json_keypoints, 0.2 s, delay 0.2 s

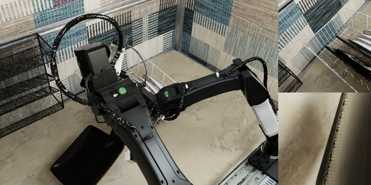R 316 207 170, 30 73 -61, 20 58 79, 8. L 324 187 447, 72 -57 -38, -69 -64 -35, 37. Camera -191 520 910, 57 -49 -66, -65 -76 1
{"right": {"points": [280.1, 119.1, 243.6, 313.7, 198.4, 158.8, 319.2, 214.8, 180.9]}, "left": {"points": [237.4, 255.8, 493.2, 304.8, 169.0, 437.1, 344.0, 205.4, 457.0]}}

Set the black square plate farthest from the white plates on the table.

{"right": {"points": [276.9, 143.9, 217.6, 329.8, 233.1, 156.3, 331.9, 241.8, 174.2]}, "left": {"points": [255.9, 241.9, 473.3, 315.4, 154.8, 409.6, 352.3, 197.2, 410.9]}}
